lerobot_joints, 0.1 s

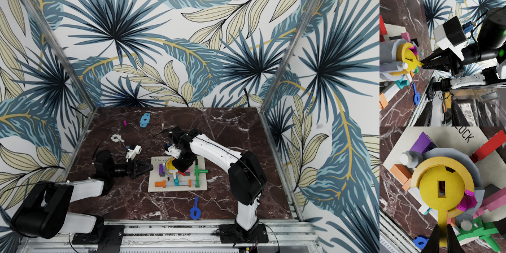R joints 42 106 85 -64 -10 -8, 251 -39 105, -6 20 -98, 76 -63 -18, 11. L joints -11 81 18 51 72 -70, 232 95 161, 11 -99 -7, -13 -8 99, 24. Camera -113 -65 890, 62 -1 -79, -1 -100 1
{"right_j1.pos": 41.8, "right_j2.pos": 105.5, "right_j3.pos": 85.1, "right_j4.pos": -64.2, "right_j5.pos": -9.7, "right_j6.pos": -7.9, "right_grip.pos": 11, "left_j1.pos": -10.9, "left_j2.pos": 80.6, "left_j3.pos": 17.8, "left_j4.pos": 50.6, "left_j5.pos": 71.8, "left_j6.pos": -69.6, "left_grip.pos": 26}

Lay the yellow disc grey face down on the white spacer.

{"right_j1.pos": 42.8, "right_j2.pos": 101.9, "right_j3.pos": 82.5, "right_j4.pos": -60.1, "right_j5.pos": -8.5, "right_j6.pos": -6.6, "right_grip.pos": 0, "left_j1.pos": -10.9, "left_j2.pos": 80.6, "left_j3.pos": 17.8, "left_j4.pos": 50.6, "left_j5.pos": 71.8, "left_j6.pos": -69.6, "left_grip.pos": 26}
